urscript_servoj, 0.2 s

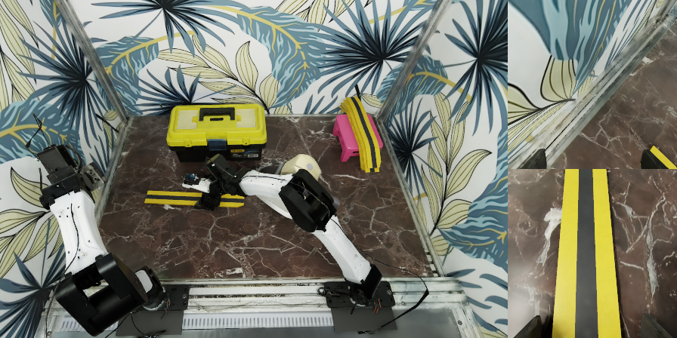R joints 50 140 103 -12 -25 -27, 331 204 13, 5 73 -68, 100 -8 0, 76. L joints 34 68 60 -38 -4 -6, 275 505 213, 53 45 -72, 65 -76 1, 71. Camera -140 24 891, 56 -2 -83, -2 -100 1
servoj([0.8651, 2.4426, 1.7912, -0.2016, -0.4286, -0.4652]) # right
rq_move(32) # right
servoj([0.6000, 1.1848, 1.0476, -0.6566, -0.0738, -0.0976]) # left
rq_move(47) # left

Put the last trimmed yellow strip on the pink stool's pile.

servoj([0.8673, 2.4513, 1.7903, -0.1923, -0.4420, -0.4617]) # right
rq_move(30) # right
rq_move(48) # left
